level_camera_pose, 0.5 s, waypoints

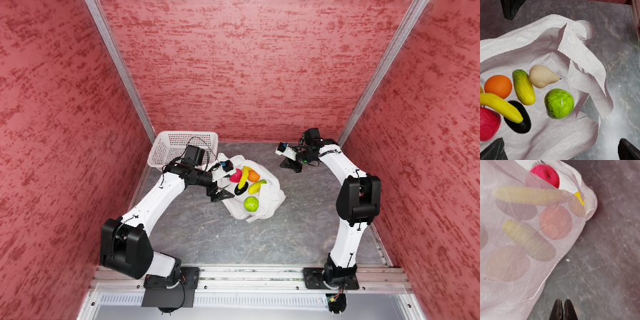R 213 717 565, -61 76 23, 30 -5 95, 0. L -32 650 409, 80 59 13, 17 -1 -99, 88. Camera 883, 1 77 64, 100 -1 0
R553679391439576523530495595000 L492663352580559513517499401088

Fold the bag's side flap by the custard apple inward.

R535685386433573509515501599000 L492663352580559513517499401089
